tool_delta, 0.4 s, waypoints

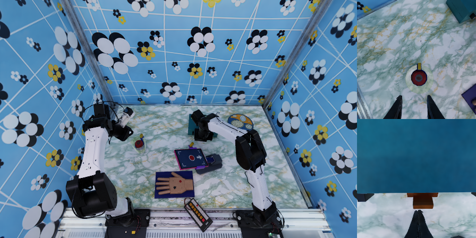R 143 842 531, 3 98 20, 99 -1 -11, 0. L -254 667 470, 29 81 50, 86 1 -51, 33. Camera 883, 0 77 64, 100 0 0

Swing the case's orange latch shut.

R505504504499500500500 L500500500500500500501
